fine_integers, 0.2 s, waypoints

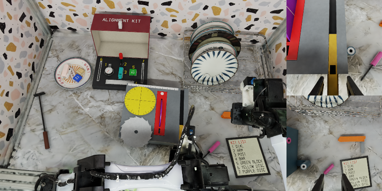R 273 -290 223, 42 0 -91, 0 -100 0, 27. L 158 -115 139, 64 -3 -77, -3 -100 2, 36. Camera -7 22 887, 43 2 -90, 8 -100 1
27259,-28969,22266,-30680,30,-6724,2722,15758,-11471,13920,29291,-322,10655,3610

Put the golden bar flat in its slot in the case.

27239,-28954,22271,-30668,22,-6719,2739,16168,-11169,12991,29483,-512,10706,3684
